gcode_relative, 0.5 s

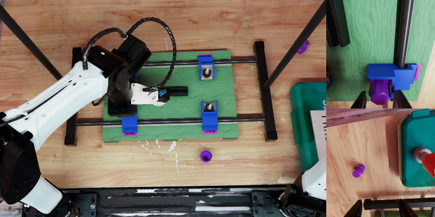R 383 -423 168, 5 -4 -100, -99 13 -5, 49. L 257 120 86, 0 -2 -100, -100 -1 0, 37. Camera -7 3 846, 32 3 -95, -1 -100 -3

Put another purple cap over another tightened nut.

T1 G91 G1 X64.6 Y21.0 Z-54.9 A-6.2 B-0.4 C15.5 S49.6
T2 G91 G1 X5.3 Y-2.4 Z21.9 A-0.9 B-0.7 C0.0 S37.7
